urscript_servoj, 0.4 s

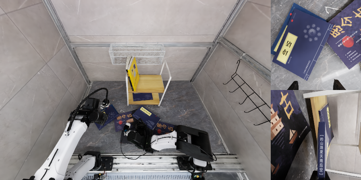R joints 74 113 50 20 67 -40, 255 29 90, 96 2 -27, 27 -15 95, 8. L joints -4 62 53 -58 3 19, 241 279 171, 39 -9 -92, -39 -92 -8, 47. Camera -50 65 801, 65 0 -76, 0 -100 0
servoj([1.2924, 1.9760, 0.8679, 0.3530, 1.1651, -0.6999]) # right
rq_move(234) # right
servoj([-0.0704, 1.0753, 0.9191, -1.0100, 0.0525, 0.3375]) # left
rq_move(126) # left

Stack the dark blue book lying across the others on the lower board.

servoj([1.0653, 1.9019, 0.7020, 0.8704, 0.6783, -1.1521]) # right
rq_move(255) # right
servoj([-0.2648, 1.0685, 0.7677, -0.8659, -0.2360, 0.3222]) # left
rq_move(114) # left
